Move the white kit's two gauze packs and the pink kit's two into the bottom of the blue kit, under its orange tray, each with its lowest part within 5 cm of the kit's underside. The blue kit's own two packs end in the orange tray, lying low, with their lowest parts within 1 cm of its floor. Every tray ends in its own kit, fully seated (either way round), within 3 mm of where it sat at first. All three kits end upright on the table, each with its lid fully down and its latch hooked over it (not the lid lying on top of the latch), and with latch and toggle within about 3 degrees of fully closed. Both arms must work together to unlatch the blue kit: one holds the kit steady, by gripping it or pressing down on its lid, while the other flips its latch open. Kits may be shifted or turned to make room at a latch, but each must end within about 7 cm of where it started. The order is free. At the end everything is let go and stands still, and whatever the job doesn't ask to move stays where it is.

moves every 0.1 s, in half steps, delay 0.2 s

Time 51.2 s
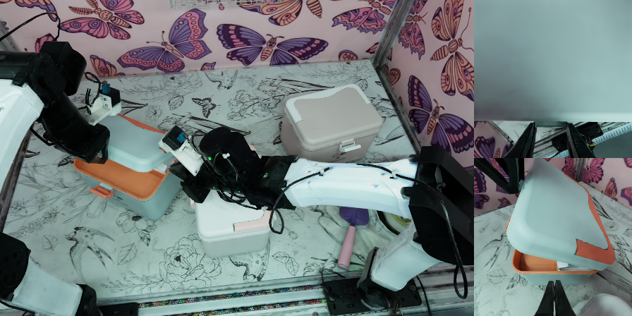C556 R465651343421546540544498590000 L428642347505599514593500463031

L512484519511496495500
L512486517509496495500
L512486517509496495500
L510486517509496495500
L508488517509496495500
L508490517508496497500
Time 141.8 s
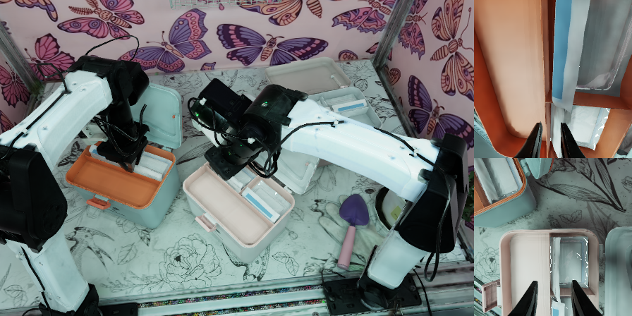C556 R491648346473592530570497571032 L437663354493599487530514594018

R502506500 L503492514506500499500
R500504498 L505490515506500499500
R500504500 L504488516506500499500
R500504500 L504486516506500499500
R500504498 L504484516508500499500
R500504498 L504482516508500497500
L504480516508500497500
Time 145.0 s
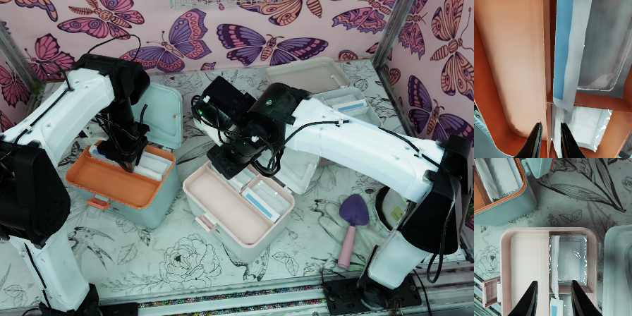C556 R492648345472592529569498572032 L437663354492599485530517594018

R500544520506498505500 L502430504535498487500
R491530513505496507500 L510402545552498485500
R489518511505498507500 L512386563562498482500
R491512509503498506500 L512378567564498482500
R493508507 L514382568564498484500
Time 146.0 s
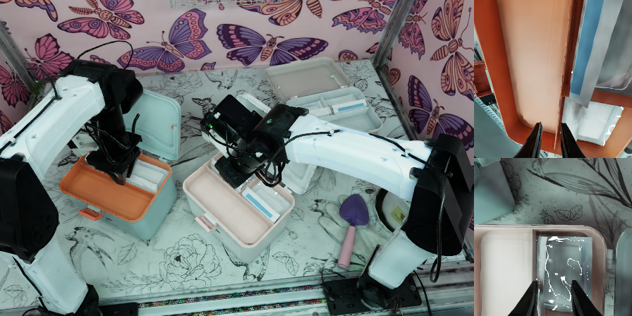C556 R495661348472591529568498573032 L435661344492597479529523593019

R498514500 L514410564556498485500
R498510500 L512416559553500487500
R498508502 L511432553545500488500
R496502502 L510454547537500491500
R496498502 L508476541527500495500
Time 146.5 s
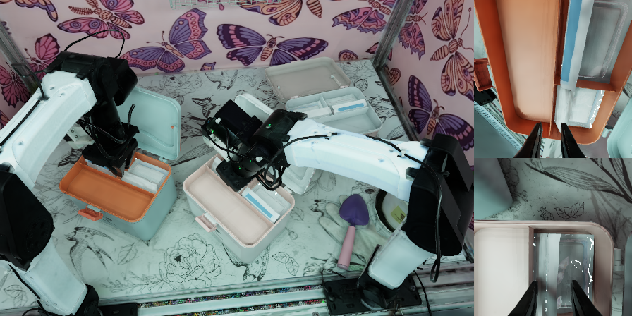C556 R495664348473592529568498573032 L435654347496599490529511595019

R496498502 L507492535518500496500
L507496531512500497500
L506498523510500499500
L503498514
L501504506
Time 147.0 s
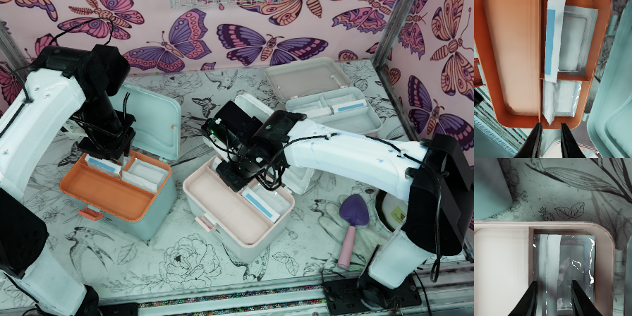C556 R495664348472592529568498573032 L436649351498600501529499596019

hold
L498504498
L498504496
L498504496
L498504496
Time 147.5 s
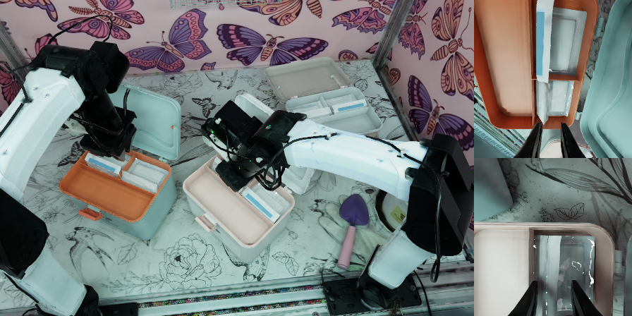C556 R495664348472591529568498573032 L437649353499600504529496596019

L498504496
L498504496
L498504496
L498504496
L498502496
L498502498
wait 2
R494500495500500500485 L493516485496506502500
R489500489500500500485 L489530471496510502500
R491500491500500500475 L487540463496510502500
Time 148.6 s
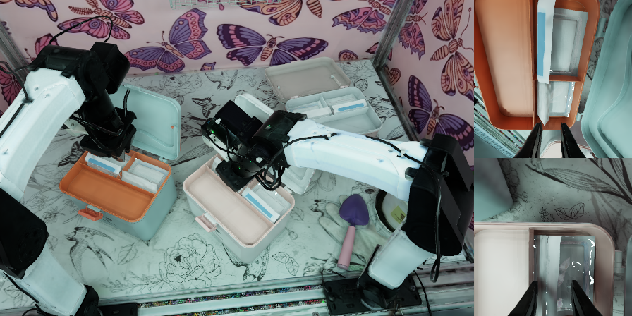C556 R495664348472591529568498573028 L436649352498600503529497596019

R493500493500500500483 L487532469502510498500
R503484492499502494495 L491524489508506497500
R515474489495504487500 L494526501510504497500
R507454495497504492500 L499526510510502497500
R496448500500504496500 L499524512508502497500
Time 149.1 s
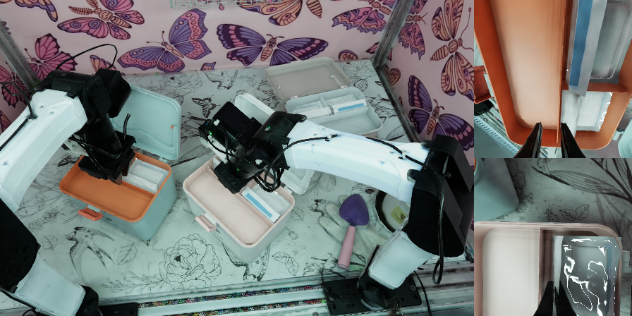C556 R494663346471591528568499574001 L434659344497600495534506594019

R494460499502502498500 L501516514508500497500
R498482496 L500512518510500497500
R502498496499502494500 L502510520510500497500
R504502498499502494500 L502514518510500497500
L500518516508500499500
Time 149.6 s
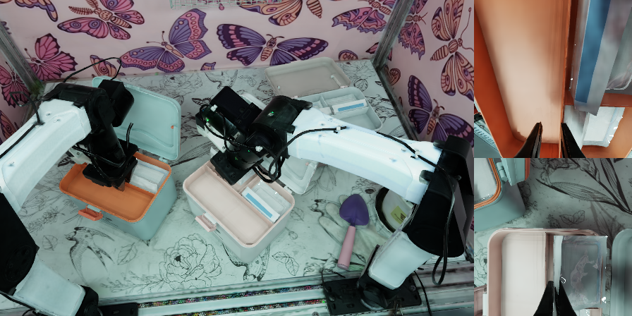C556 R493654347470591529568499573001 L434664343497600495535506594019

L500520516508500499500
L499524514
L499528508502500500500
R498504500 L498534504
R498506500 L496538502496500500500
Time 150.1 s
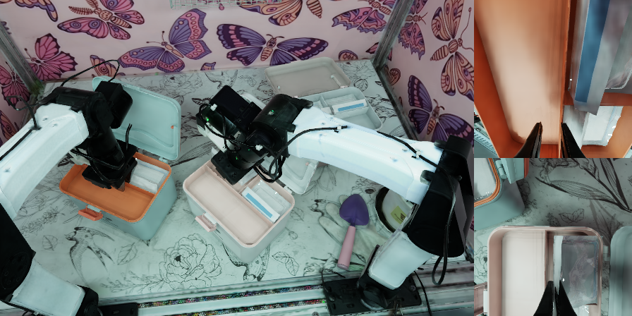C556 R493653346470591529568499573001 L434664343497600499535502594019

R500504500 L496536502
L498536504494500501500
L498536504492500501500
L496536502492500501500
L496536502492500501482
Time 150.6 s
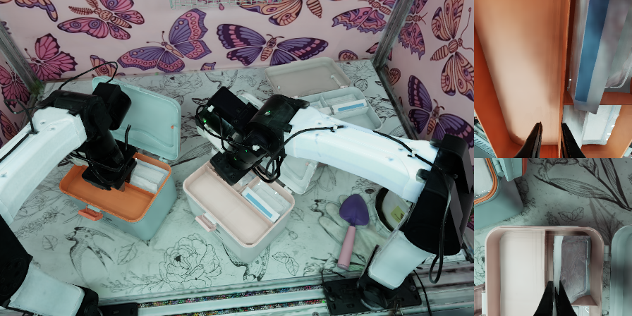C556 R493654346472592529569498573001 L434664343498600501535500594019

L498536502492500501482
L493536493488500503494
L491536487485500505500
L491536487485500505500
L491536487485500505500
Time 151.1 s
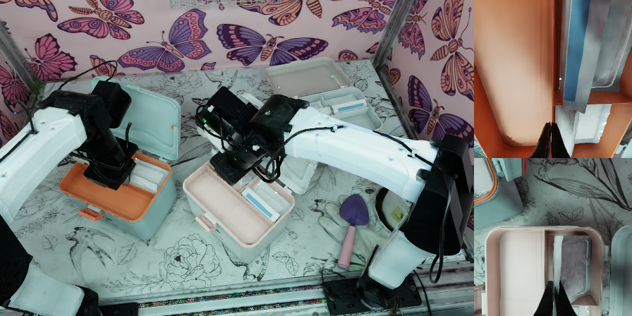C556 R493654346472592529569498573001 L435664345499600504535496594000

L491536487485500505500
L491536487485500505500
L491536487485500505500
L491536487485500505500
L491536487485500505500
L491536487485500505500
L491536487485500505500
L491536487485500505500
L490520483482500504518
L490506477479500506518
L493490489484500504514
L501474510494500501500
L501476510
L501480508
L499498506502500500500
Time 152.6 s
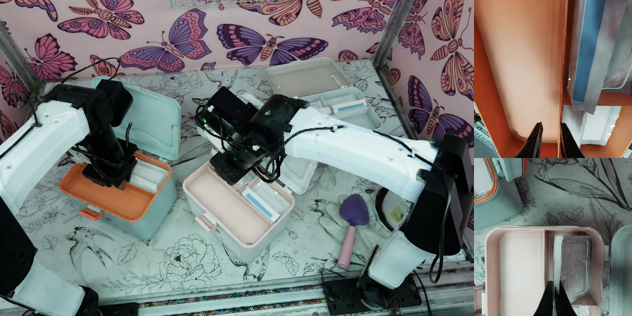C556 R493654346472592529569498573001 L434663344497600497535503594018

L501512510504500498500
L501520510
L501524510
L501518512
L501518510
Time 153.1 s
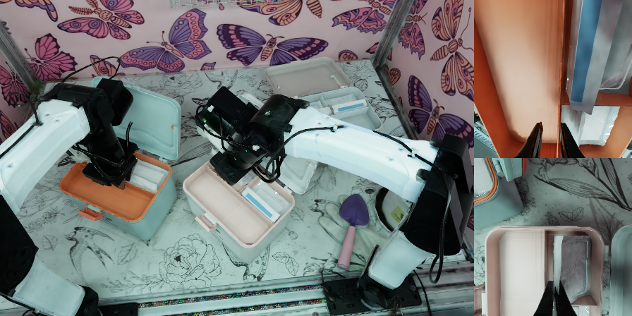C556 R493654346472592529569498573001 L434664344497600497535504594018

L499522506502500498500
L498526502
L498530500496500500500
L498530500
L498528500494500501500
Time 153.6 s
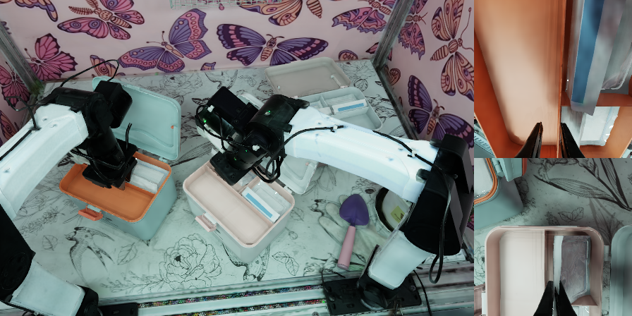C556 R493654346472592529569498573001 L434664344498600500535501594018

L498528500494500501500
L498528500494500501500
L498528500494500501500
L498528500494500501500
L498528500494500501500
L498530500494500501500
L498528500494500501500
L498528500494500501500
L498512500492500501500
L498494502492500501500
L501490508494500501500
L505488515
L505488515
L503488512
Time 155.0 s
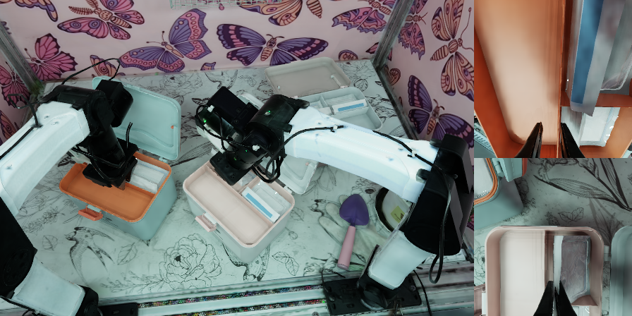C556 R493654346472592529569498573001 L434664344497600498535503594018

L501500510
L501508510504500498500
L501514510
L501520508
L501514508
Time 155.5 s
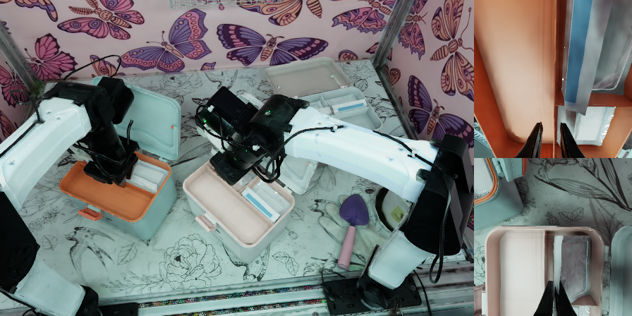C556 R493654346472592529569498573001 L434664345497600497535504594018

L501510506
L500508504504500498500
L498508500
L500502502
L500498504
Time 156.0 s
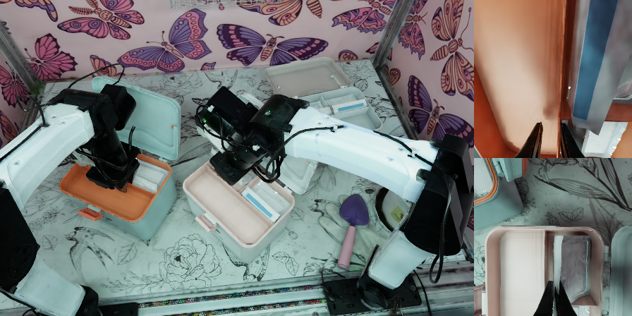C556 R493654346472592529569498573001 L434668344497600496535505594018

L500494504
L500492504
L500492504
L500492504
L500496504
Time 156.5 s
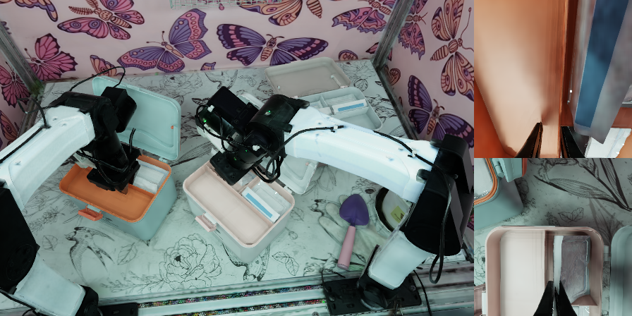C556 R493654346472592529569498573001 L434669344497600496535505594018

L500498504
hold
hold
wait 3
L502500502498500500491
L502500504498500500491
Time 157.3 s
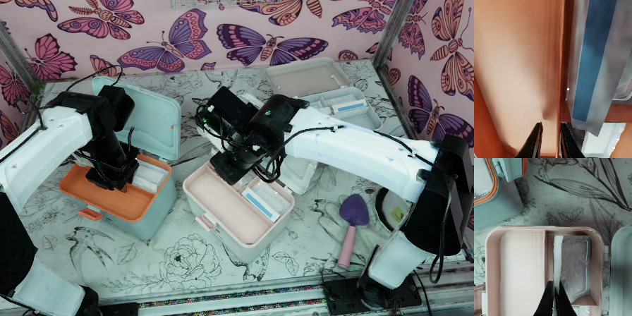C556 R493654346472592529569498573001 L434668344497600498535503594018

L502500504498500500486
L502500500498500500492
hold
hold
hold
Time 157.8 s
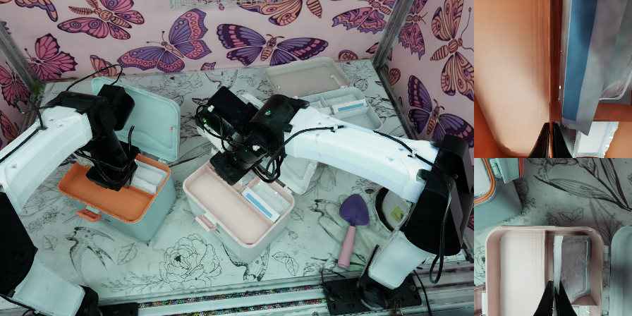C556 R493654346472592529569498573001 L434668345497600499535501593002

L507502513
L512500525496498500499
L516502538
L522504544
L524504546
L526504547
L527506551
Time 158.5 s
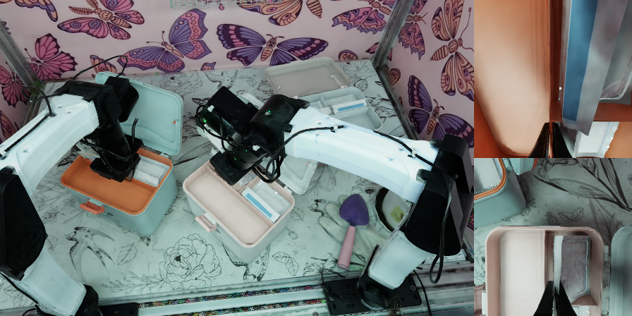C556 R493654346472592529569498573001 L435668350497600496534505594002

L529506553
L526506541
L520506524
L514496501500502500499
L509486489496502500499
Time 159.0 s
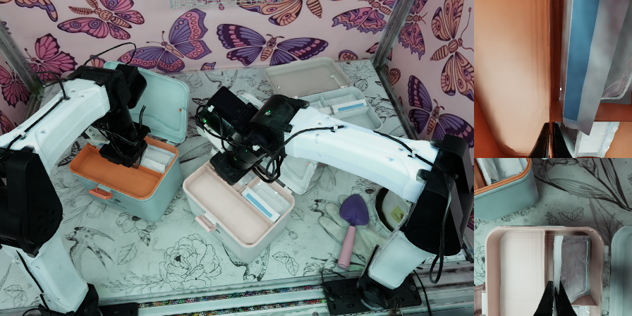C556 R493654346472592529569498573001 L437668358497600496534505594002

L509470489
L509458495
L510450497
L509450493
L510452497500502500499
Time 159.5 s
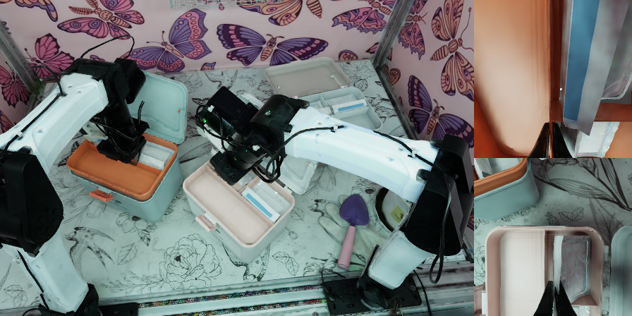C556 R493654346472592529569498573001 L437663358497600496534505594002

L512454503502502498499
L512472501
L510488497
L511502493
L511504495
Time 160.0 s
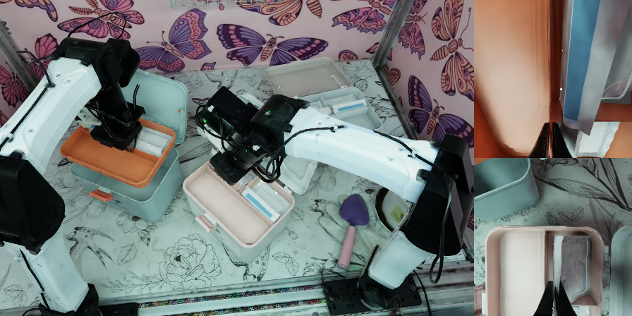C556 R493654346472592529569498573001 L438653360497600499534502594002

L510502499
L506500501
hold
hold
hold
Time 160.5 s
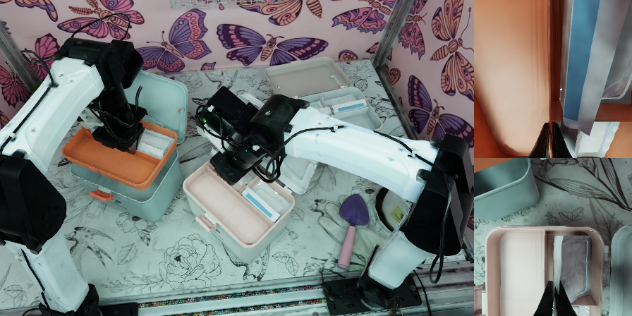C556 R493654346472592529569498573001 L439654359497600497535503594002

R513480491495502493500 L486492483500514500499
R528458481491502485500 L469484463502530500499
R517428486495502489500 L452484457500538500499
R503416494500500496500 L438480460504540500499
R494424497502500496500 L430480471506538499499
R494460497499500492500 L448488479504530500499
R476474504503498492500 L450492481502532500499
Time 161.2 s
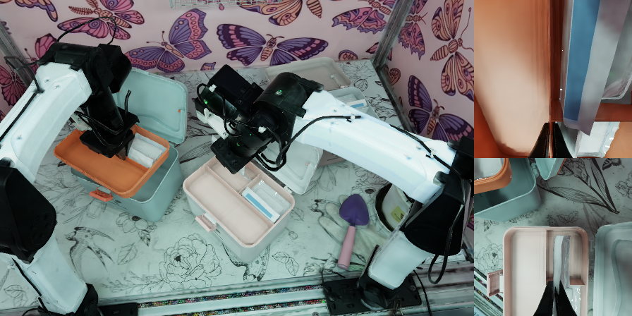C556 R494640346471591530569498573001 L434652354497600497548504588002

R459478512509496495500 L448494481502534500499
R440468518514494499500 L436494474502536500499
R450472517514494499500 L446490477504530500499
R444484521516492500500 L446488477506534501499
R433498524518490498500 L440488476506538501499
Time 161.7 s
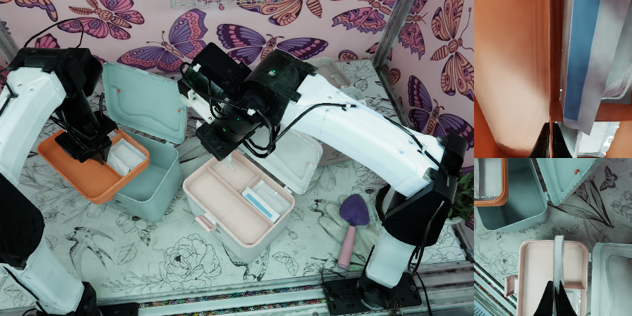C556 R486631347467588533566497575001 L424653351498600496561505579002

R421502527522486498500 L434492474504540500499
R407504531524486500500 L428492473504542502499
R402502533528484503500 L430492473504544502499
R404496535528486505500 L432492473504544502499
R404498535530486505500 L430492471506544503499
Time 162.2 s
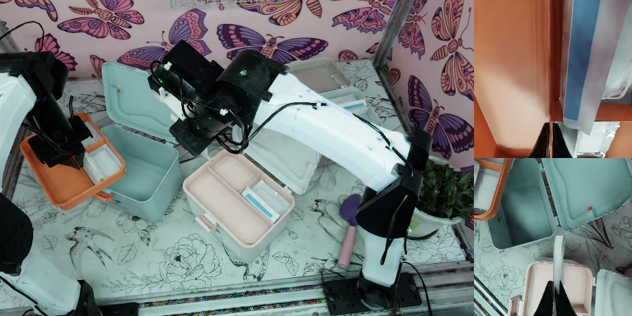C556 R474630350463584539561491579001 L413652348499600497574503567002

R400496535530486505500 L428492471506546503499
R402498533529486507500 L432492471504544502499
R403502531527486507500 L432490475506544503499
R411506528526486506500 L438492476504540504499
R417504528524488506500 L444490479506536505499
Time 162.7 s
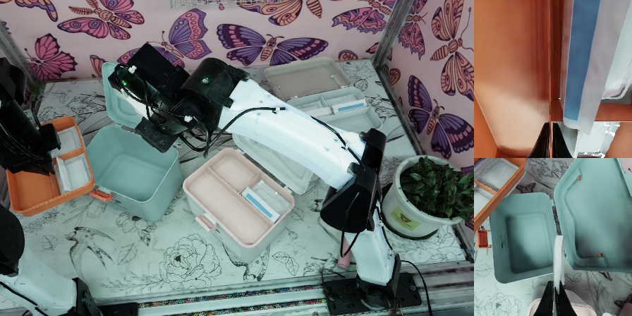C556 R457630355455577546554482583001 L400652343500600497587502550002

R427504523522490504500 L452490481506532505499
R440506518518494504500 L457490486506526505499
R451510513516496504500 L461490488506518505499
R459512512512496501500 L465490491506514505499
R461512512512498501500 L467490493506510505499
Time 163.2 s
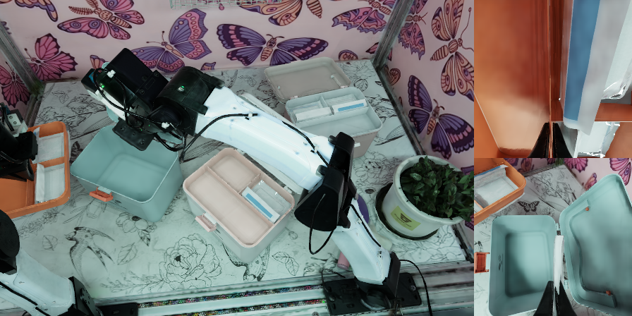C556 R446631358449570550548475584001 L391652340500600498594501535002

R463516513510498501500 L468490495504508504499
R465520509508498501500 L470492497504506504499
R465516507508498501500 L472494497504506504499
R465514507508498503500 L472498495502506504499
R469512507508498501500 L478496496502504504499
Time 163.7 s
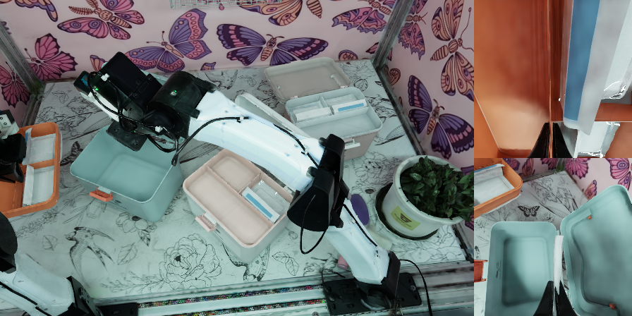C556 R442632359448568551547473584001 L387651338500600499595501532002

R475512506506500501500 L482496498504504504499
R479512506 L486496501
R482512504 L486496501
R484512504 L486496501
R484512502 L486496501
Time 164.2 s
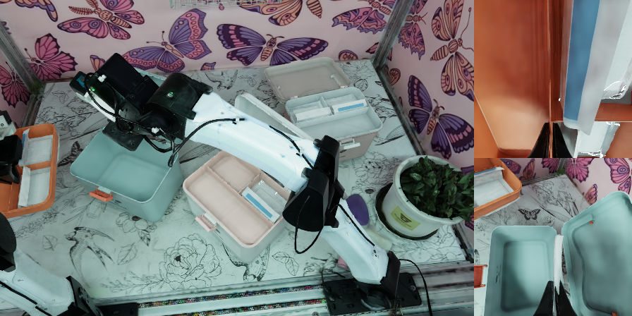C556 R440632360447567552547472584001 L385651338500600499595501531002

R486514501 L488496501
R490510501 L492496503
R496500504 L496496504
R500494504 L498496504
R500492502 L498496502
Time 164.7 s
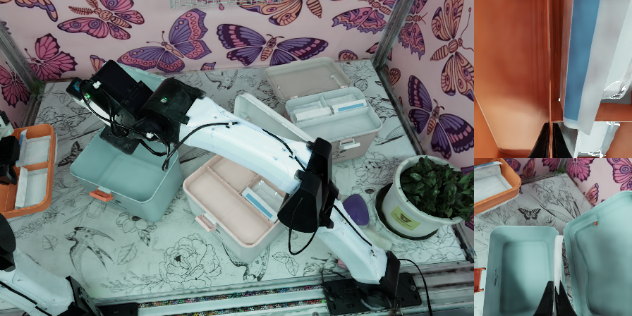C556 R438635360448567552546471584001 L384651338499600499595501530002

R502494502
R502496500
hold
hold
hold
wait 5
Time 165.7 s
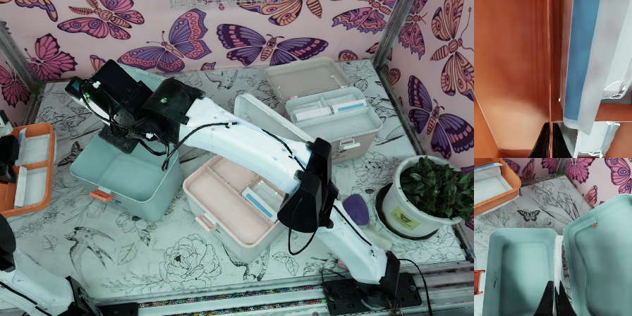C556 R437634360447566553547470583001 L383651338498600500595502530002

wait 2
R492526503498498498500
R481552508499496494500
R481550508498496496500
R477568508497494492500
R475592510493494487500
R473614509492494483500
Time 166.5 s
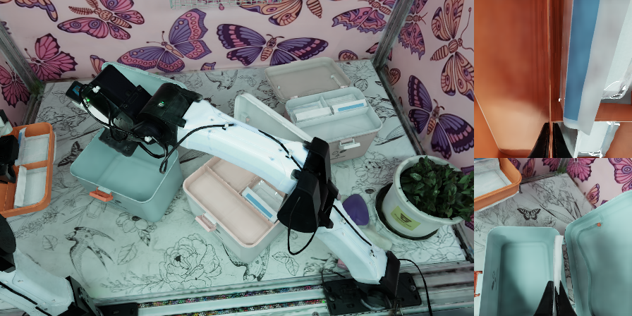C556 R436637361448567553546470584001 L383650338498600500595502530002

R479598506491494485500
R485596513491496487500
R486592519491498487500
R486596523491498489500
R486610523491500487500
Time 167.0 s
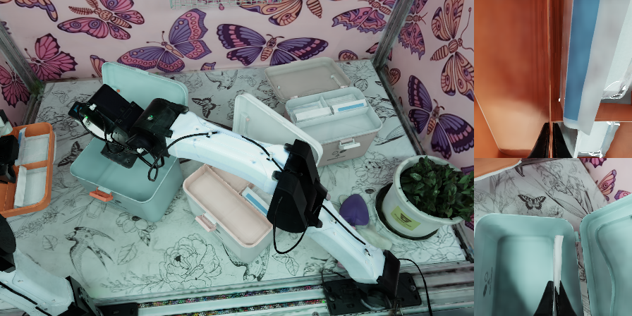C556 R433651362452572550542469585001 L383650338498600500595502530002

R488612519491500487500
R487602507491500489500
R488598495491500489500
R493574493493500491500
R492554479495500493500
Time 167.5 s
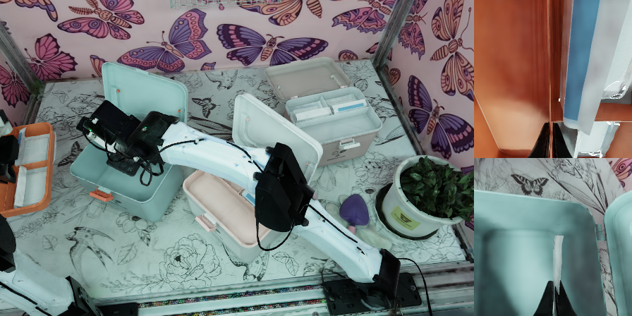C556 R431667365457577548541469586001 L383650338498600500595502530002

R489542469494502495500
R488538461494502495500
R484534456496500496500
R487534463496500496500
R493534473497502494500
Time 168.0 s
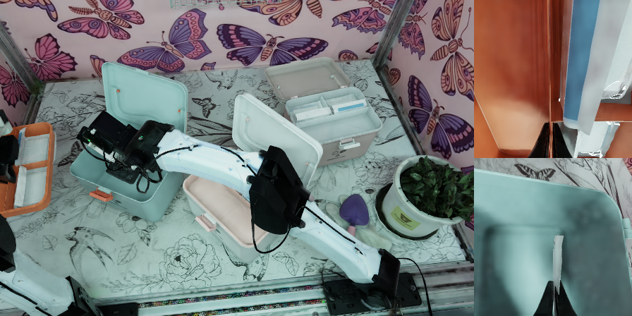C556 R430672362458578547540469586001 L383650338498600500595502530002

R496532480496502496500
R496528482496502496500
R494530479496502496500
R492528477496502496500
R496528482497502494500
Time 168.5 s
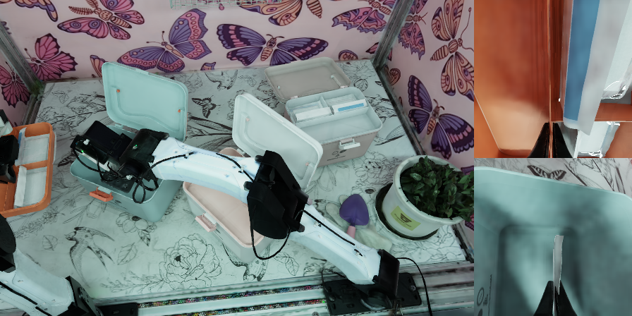C556 R428672357457578546539470587001 L383650338498600500595502530002

R497528488497502494500
R501528494497502494500
R505530494497502494500
R505530494497502494500
R505530494497502494500
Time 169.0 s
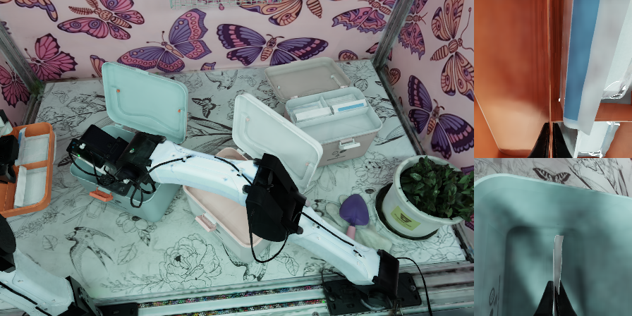C556 R427672355457578546538470587001 L383650338498600500595502530002

R505528494497502494500
R503526494497502494500
R503526494499500494500
R503524494
R505524494
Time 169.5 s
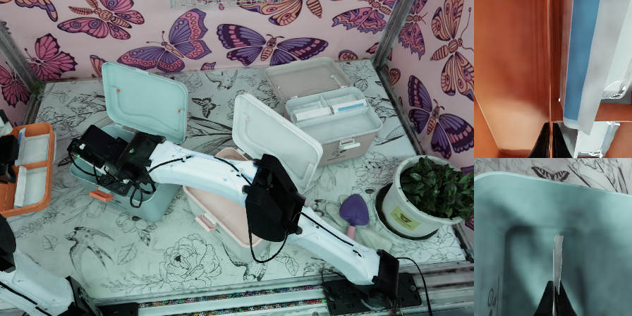C556 R427673356458578546539470587001 L383650338498600500595502530002

R505524494
R505524494499500494520
R505524494499500494520
R505524494499500494514
R505524494
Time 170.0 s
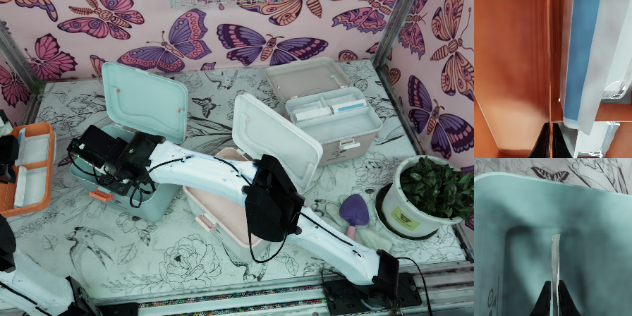C556 R427673356458578546540470587013 L383650338498600500595502530002

R505524494
R503524494
R519498490497498492500
R534472485497498490500
R540430484494500495512
R548388482494502501512
R564374478492506503507
